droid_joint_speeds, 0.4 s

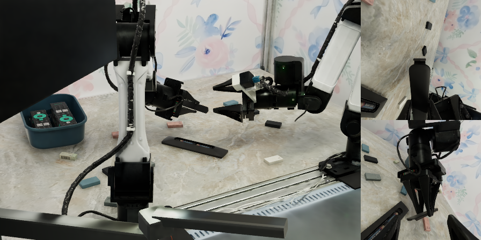R joints 43 82 11 67 -13 -44, 235 -37 143, 56 82 -9, 64 -36 68, 59. L joints -27 100 51 6 50 -62, 299 0 108, 5 -90 -43, 16 -41 90, 16. Camera -829 658 639, 80 -44 -40, -48 -88 1

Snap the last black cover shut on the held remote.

[0.47, -0.32, 0.09, -0.72, 0.72, 0.66, 0.32, -0.26, 0.11, 0.50, -0.83, -0.62, -0.13, 0.88]
